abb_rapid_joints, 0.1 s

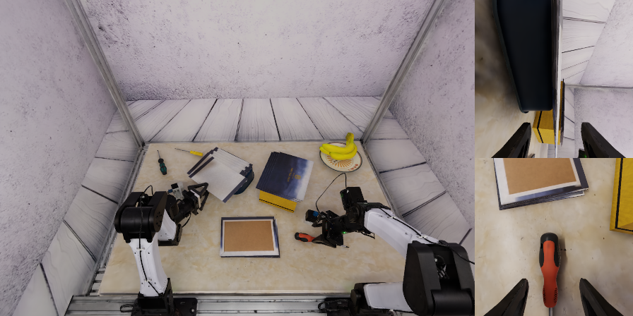R joints 1 79 40 -43 -33 -74, 231 -209 58, 13 54 -83, 98 -22 1, 54. L joints 1 117 27 82 38 -86, 405 202 83, 78 -62 -10, 9 -6 99, 49. Camera -130 58 880, 66 1 -75, 0 -100 -2
T_ROB_R: MoveAbsJ [1.1,78.6,40.1,-42.9,-32.7,-73.9], vmax, fine, tool0;
T_ROB_R: g_MoveTo 54.5;
T_ROB_L: MoveAbsJ [0.8,117.0,27.2,81.8,38.3,-86.1], vmax, fine, tool0;
T_ROB_L: g_MoveTo 49.4;

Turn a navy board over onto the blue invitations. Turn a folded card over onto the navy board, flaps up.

T_ROB_R: MoveAbsJ [0.8,78.3,40.6,-44.3,-37.0,-75.1], vmax, fine, tool0;
T_ROB_R: g_MoveTo 55.7;
T_ROB_L: MoveAbsJ [0.9,117.2,27.2,82.3,39.0,-86.1], vmax, fine, tool0;
T_ROB_L: g_MoveTo 50.0;
